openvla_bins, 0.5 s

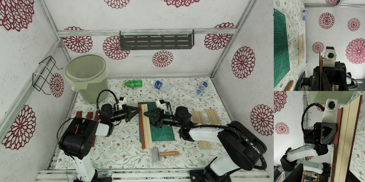R 52 140 757, -98 -10 16, 7 59 80, 65. L 8 109 821, 95 -25 19, -1 -64 -77, 4. Camera 878, -2 -64 -77

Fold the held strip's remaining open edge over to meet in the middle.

123 128 120 122 175 75 206 128 127 128 127 116 136 0
